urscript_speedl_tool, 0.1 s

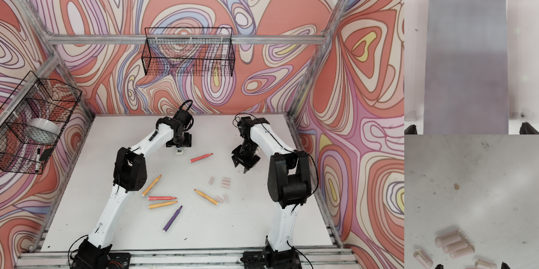R 166 792 462, -12 99 -12, 72 0 -70, 44. L -113 855 639, -1 94 34, 100 1 1, 76. Camera 878, 0 77 63, 100 0 0

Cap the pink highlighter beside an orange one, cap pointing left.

speedl(in_tool([-0.154, -0.193, 0.001, -0.11, 0.02, -0.59]), a=5) # right
rq_move(135) # right
speedl(in_tool([-0.038, -0.024, -0.189, -0.16, -0.04, 0.41]), a=5) # left
rq_move(40) # left
